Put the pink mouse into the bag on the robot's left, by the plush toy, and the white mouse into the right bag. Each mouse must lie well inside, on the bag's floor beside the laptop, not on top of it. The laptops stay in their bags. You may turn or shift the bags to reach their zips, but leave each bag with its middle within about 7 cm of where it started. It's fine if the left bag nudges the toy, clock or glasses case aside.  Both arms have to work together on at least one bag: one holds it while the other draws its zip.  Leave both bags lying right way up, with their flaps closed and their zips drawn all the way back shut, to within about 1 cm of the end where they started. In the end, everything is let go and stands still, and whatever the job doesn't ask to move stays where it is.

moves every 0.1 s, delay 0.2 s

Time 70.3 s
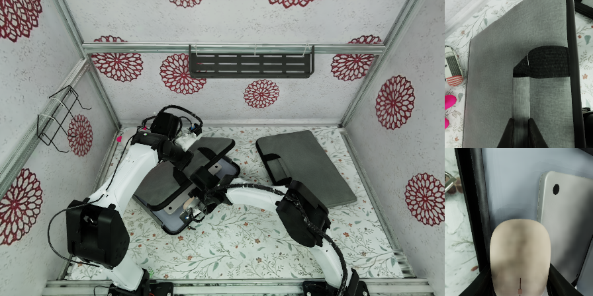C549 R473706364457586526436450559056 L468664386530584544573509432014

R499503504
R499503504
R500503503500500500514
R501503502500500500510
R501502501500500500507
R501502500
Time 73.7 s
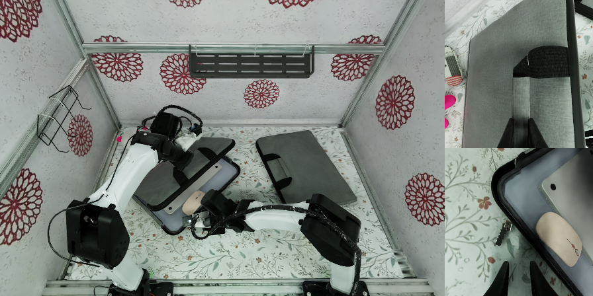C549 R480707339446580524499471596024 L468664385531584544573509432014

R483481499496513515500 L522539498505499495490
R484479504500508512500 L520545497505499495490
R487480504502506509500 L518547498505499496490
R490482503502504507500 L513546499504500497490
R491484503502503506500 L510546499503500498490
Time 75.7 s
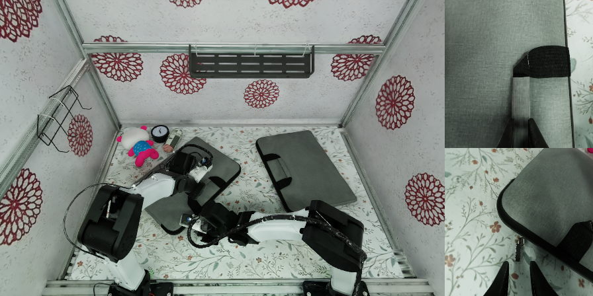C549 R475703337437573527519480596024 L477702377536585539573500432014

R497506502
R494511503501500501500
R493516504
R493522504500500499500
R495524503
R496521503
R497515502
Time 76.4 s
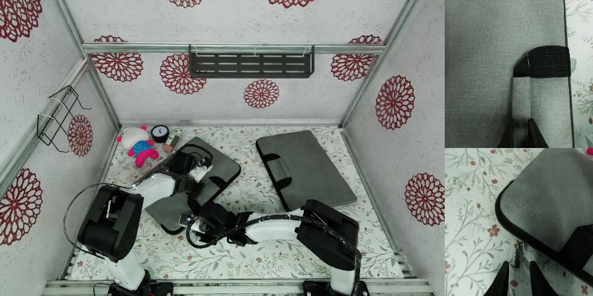C549 R473706338436572527519480596024 L477702377536585539573500432014

R498511502
R499509502
R499510502
R500510501
R500511500
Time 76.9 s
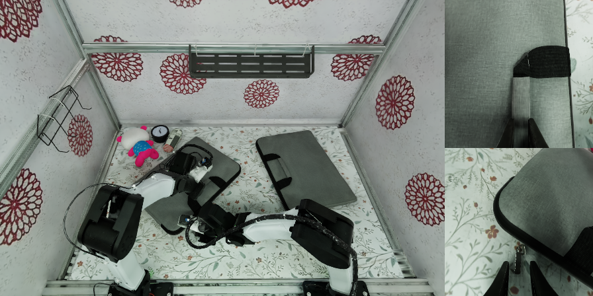C549 R472707338436572527519480596024 L477702377536585539573500432014

R501510500
R501507501
R500503501500500499476
R500500500500500499476
R499499500500500499491
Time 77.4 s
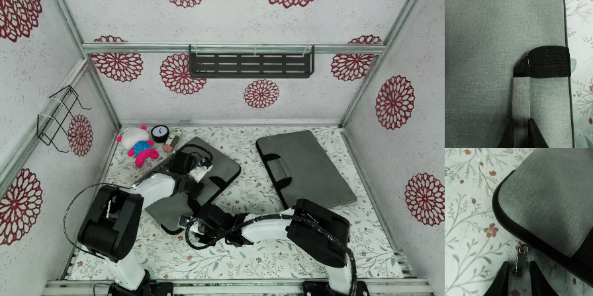C549 R472710338437573527519480596009 L477702377536585539573500432014

R500499500500500499491
R500500500500500500491
R502498501504492500492
R504495503507484500492
R515492517512479501492
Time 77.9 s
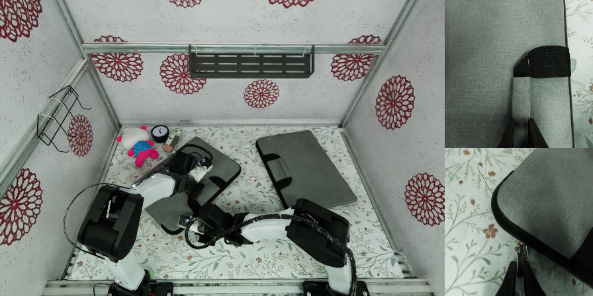C549 R472710338437573527518481596009 L477702377536585539573500432014

R526490529515476501491
R539492542518477501491
R547492549520477502491
R554497549517481499491
R559501549514485497491
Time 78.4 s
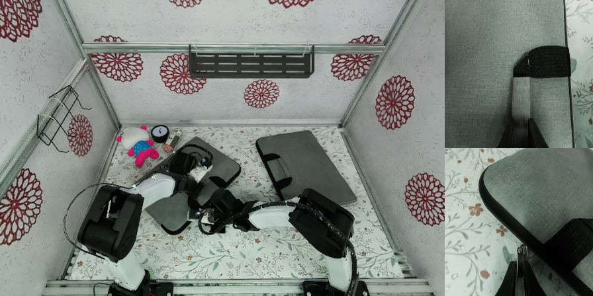C549 R482710350431570516498475597010 L477702377536585539573500432014

R558501547509491494491
R556502548505495492491
R555502550502499490491
R558506552500502488491 L498500499
R562508554498505487491 L498501499
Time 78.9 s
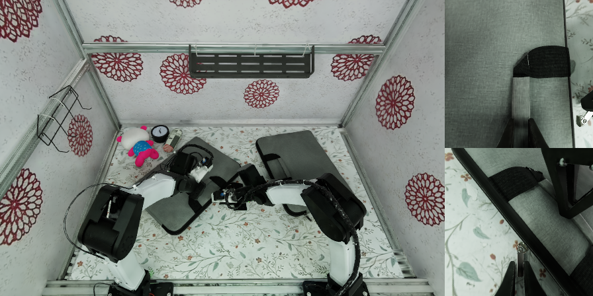C549 R499707368428569511488471595010 L478702378536584540574500432014

R564510555497507486491 L498501497
R561509551498506487491 L498502497
R556507546499504488491 L498502496
R547507540500501490491 L498502496
R538506537500498491491 L499502497
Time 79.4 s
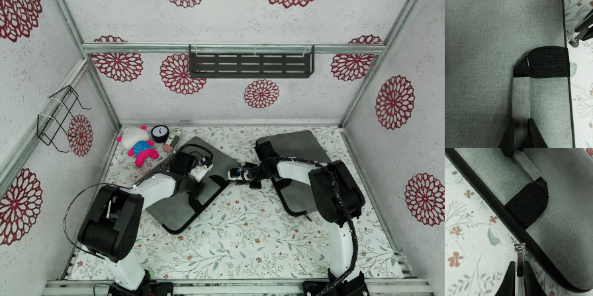C549 R519707391434574513492476597010 L478701378536584541574501433013

R523506538502497493491 L500501496
R510505540503496494491 L501501496
R492505538504494495491 L502501496
R480504536505494496491 L503501495
R474503529506493497491 L504501495
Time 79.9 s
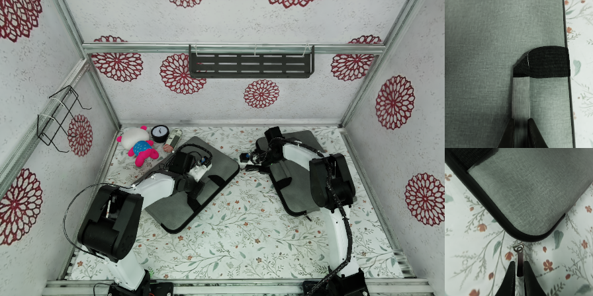C549 R525709407437577512491478597009 L476701379535584541574502433013

R470502523507493497491 L503501496
R472499518508494498491 L502501497
R476498515508494498491 L503500497
R483498511507495499491 L502500497
R486497509507496499491 L502500498
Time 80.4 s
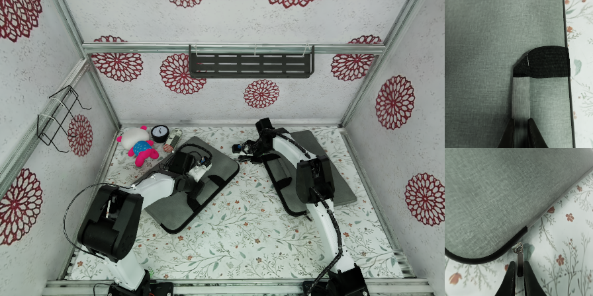C549 R518710417438577512488475596009 L476702379535584541574502433013

R490497506507496499491 L502500498
R492497505507496499491 L502500498
R492498505507496499491 L502500498
R493498505507496499491 L502500498
R495498503507497499491 L502500498
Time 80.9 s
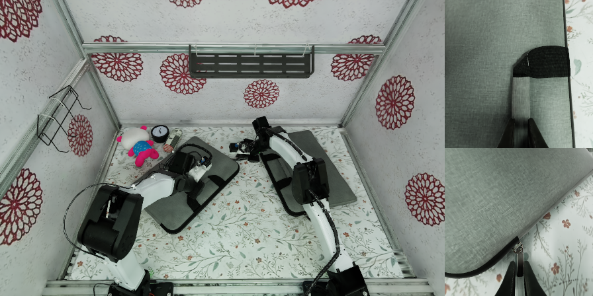C549 R516710418438577512487475596009 L476702379535584541574502433014

R497498502507497499491 L502500498
R497498502507497499515 L502500498499501500526
R497497502506497499515 L502500499499501500526
R497497501505497499512 L502499500500500500519
R498497495 L499500506
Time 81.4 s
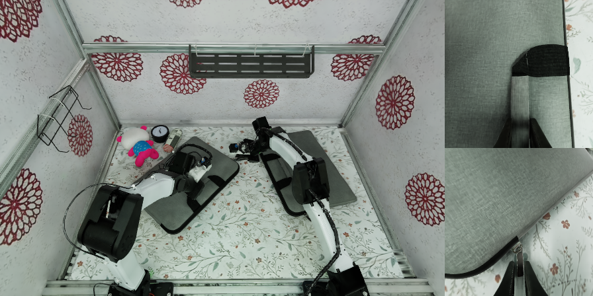C549 R516710421438577516484468593023 L477702376536586537572499431038

R499498492 L498499507503498500500
R500498491496500500500 L498499507503498500500
R504491488496500500500 L495495499498498502500
R508481487496499500500 L492491490494498503500
R514456485499500501500 L490467486496499502500
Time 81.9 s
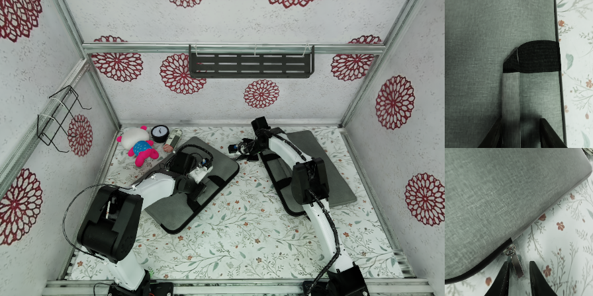C549 R516711420439577516483468593023 L477702376536586537572499431038

R519434485502501503500 L490444483500499500500
R519428474503501503500 L486436474504499499500
R519432469503501503500 L484439469506499498500
R514456465500500502540 L483458471505499499540
R510477468498500502540 L484477475504499499540
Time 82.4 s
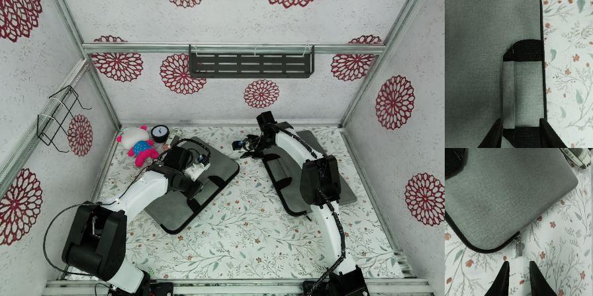C549 R521692412439577517483466593023 L474684368536586537572500431038

R506498476496500501540 L486500482500499501536
R504508482495500501530 L488511489499498501516
R501504491497500502520 L492508498500499501508
R500497495499499502506 L494502503
R499491498 L496495507504499499500
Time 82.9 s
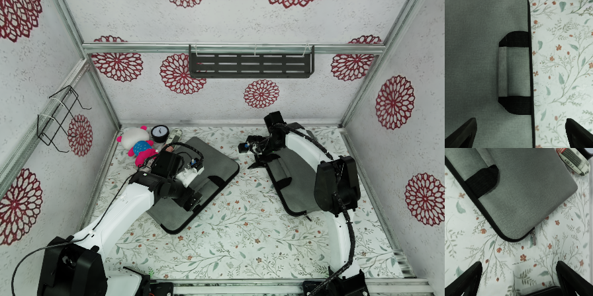C549 R524690403440579514483470594092 L470682359535587535572499431093

R499490498 L496495508504499499500
R499490498 L496495508504498499500
R499490498 L496495507505498500500
R499490498 L498495507504499500500
R499492499 L498495506504499500500
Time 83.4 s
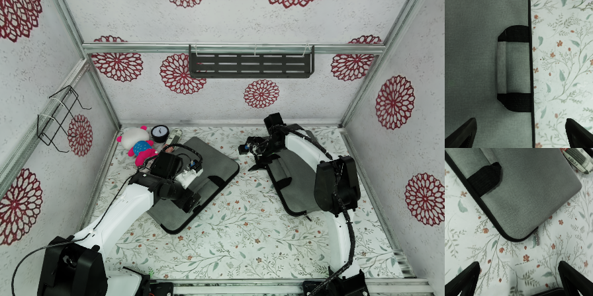C549 R524690403440579514483470594092 L469682359536586536573498431093

R500495499 L498497506503499500500
L499498505
L499498503
hold
hold
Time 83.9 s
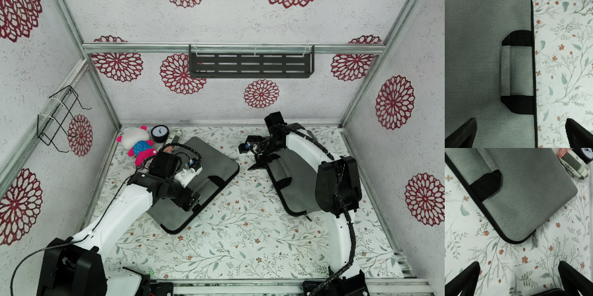C549 R523688402438577514483469594092 L469681360536585538573500432093

hold
hold
hold
hold
hold
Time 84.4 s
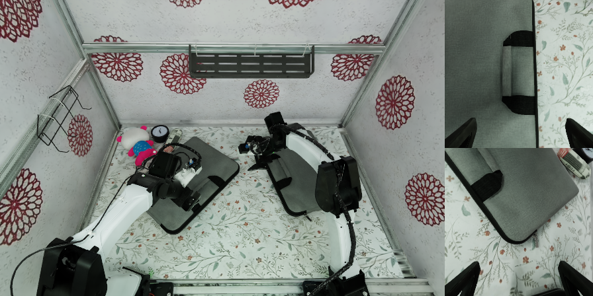C549 R523688402438577514483470594092 L469681361536585539573500432093

hold
hold
hold
hold
hold
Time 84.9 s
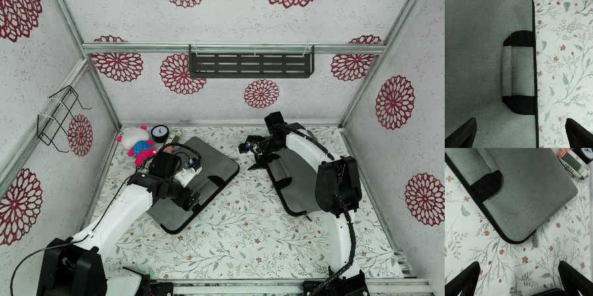C549 R523688402438577514483469594092 L469680361536585539573500432093

hold
hold
hold
hold
hold
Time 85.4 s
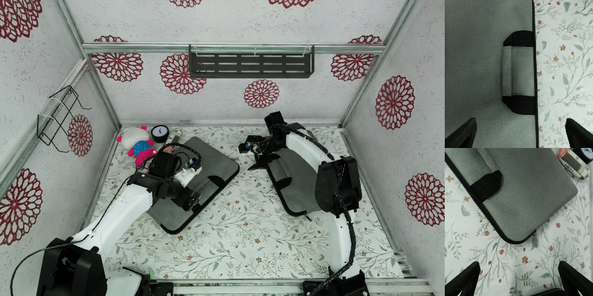C549 R523688402438577514483469594092 L469680361536585539573500432093

done
